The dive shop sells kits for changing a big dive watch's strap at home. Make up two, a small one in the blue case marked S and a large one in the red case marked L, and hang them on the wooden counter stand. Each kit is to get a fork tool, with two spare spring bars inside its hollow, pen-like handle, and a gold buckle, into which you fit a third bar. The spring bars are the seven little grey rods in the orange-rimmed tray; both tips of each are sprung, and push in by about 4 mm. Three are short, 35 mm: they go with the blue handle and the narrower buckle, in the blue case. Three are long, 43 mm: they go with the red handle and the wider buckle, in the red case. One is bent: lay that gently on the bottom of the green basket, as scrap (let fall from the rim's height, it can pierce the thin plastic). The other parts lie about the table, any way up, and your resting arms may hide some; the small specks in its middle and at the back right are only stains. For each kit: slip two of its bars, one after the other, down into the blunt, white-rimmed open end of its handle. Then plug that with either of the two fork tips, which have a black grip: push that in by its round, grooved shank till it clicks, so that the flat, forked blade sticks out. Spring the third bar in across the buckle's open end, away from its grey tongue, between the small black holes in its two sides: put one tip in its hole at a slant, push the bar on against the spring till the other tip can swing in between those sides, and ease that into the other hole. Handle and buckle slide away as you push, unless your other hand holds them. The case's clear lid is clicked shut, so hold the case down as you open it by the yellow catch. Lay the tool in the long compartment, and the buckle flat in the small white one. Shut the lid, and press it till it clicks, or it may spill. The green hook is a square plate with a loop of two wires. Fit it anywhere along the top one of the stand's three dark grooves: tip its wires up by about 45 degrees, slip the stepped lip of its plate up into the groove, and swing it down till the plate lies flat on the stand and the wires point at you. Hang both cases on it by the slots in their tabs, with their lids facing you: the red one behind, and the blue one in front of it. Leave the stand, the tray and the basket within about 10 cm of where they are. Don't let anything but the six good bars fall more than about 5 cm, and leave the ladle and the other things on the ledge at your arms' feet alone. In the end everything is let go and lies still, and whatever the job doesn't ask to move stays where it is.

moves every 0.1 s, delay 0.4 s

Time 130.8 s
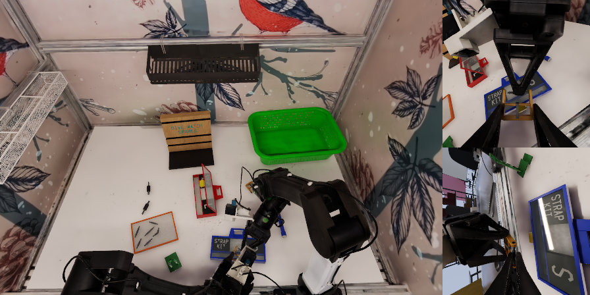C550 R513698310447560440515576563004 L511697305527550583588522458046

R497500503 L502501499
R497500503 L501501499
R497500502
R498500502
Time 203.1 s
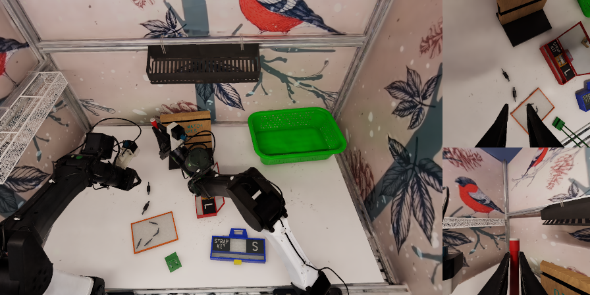C550 R443648396433458562567504575013 L427683362523591534593489466028

L496519490487495510500
L496516490489495509500
L498517491488496509500
L499517491489496508500
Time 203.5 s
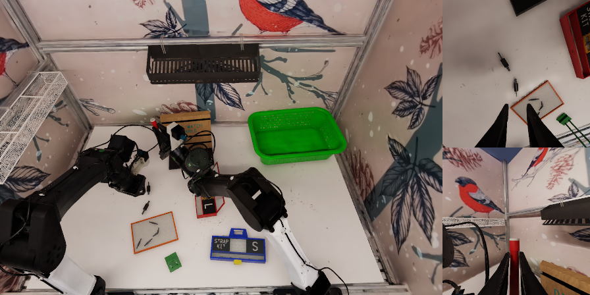C550 R443648396433458562567504575013 L427696359509599514595496469028

L498509493492497506500
L498506494495497504500
L498505495496497503500
L499507495496497502500
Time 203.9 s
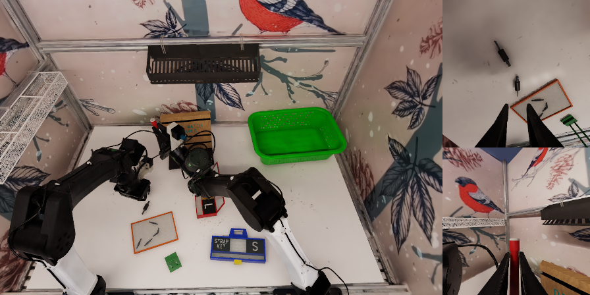C550 R443648396433458562567504575013 L427702357502600505596500471028

L499510495496497502500
L500511494496498502500
L499513493496498502500
L499512491495498502500
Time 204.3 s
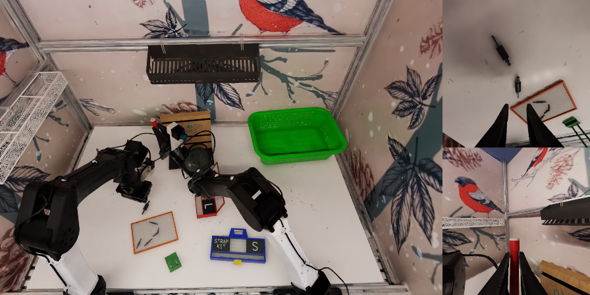C550 R443648396433458562567504574013 L427704357499600503596501471028

L499509491495498502500
L499507491495498502500
L499505491496498502500
L499505490495498502500
